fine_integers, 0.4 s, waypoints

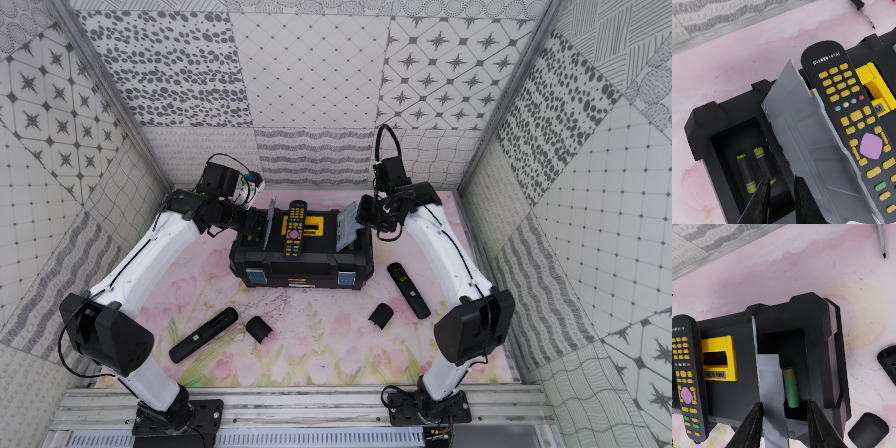R 407 -159 257, 44 29 -85, -14 -91 -39, 30. L 417 127 247, 48 -33 -81, -47 -88 7, 15. Camera -86 -51 896, 60 -4 -80, -3 -100 2
40720,-15865,25663,-26972,3221,-5966,3045,41679,12712,24710,27244,-6558,8392,1468

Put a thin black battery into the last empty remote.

41395,-18309,21184,-23855,2511,-5163,2988,40888,15597,23023,30150,-1735,5033,1506
